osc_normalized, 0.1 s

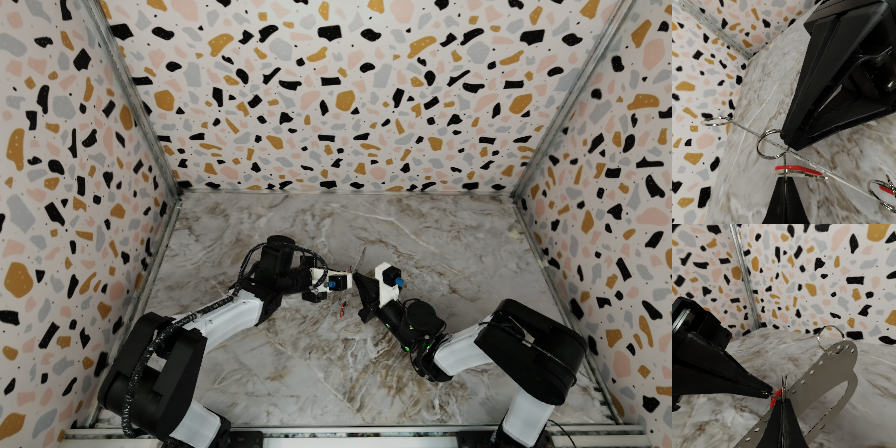R 321 3 158, 78 62 4, 62 -77 -17, 2. L 334 44 153, 38 -84 -39, -78 -6 -63, 2. Camera -115 75 875, 64 -2 -77, -1 -100 2

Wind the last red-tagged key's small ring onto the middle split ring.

[0.001, -0.001, 0.006, 0.003, -0.006, 0.000, 1.00, 0.006, -0.009, 0.002, 0.000, 0.000, 0.000, 1.00]
